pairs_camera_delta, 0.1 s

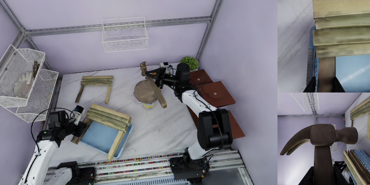R 50 -91 802, -94 -22 26, 7 60 80, 28. L -312 177 838, 25 0 97, 92 32 -24, 26. Camera 913, -3 -57 -82

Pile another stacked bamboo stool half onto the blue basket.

R: grip=-28 | L: position x=+6 y=+4 z=+8 rotation rx=-0.7 ry=+2.2 rz=-0.3 grip=-26
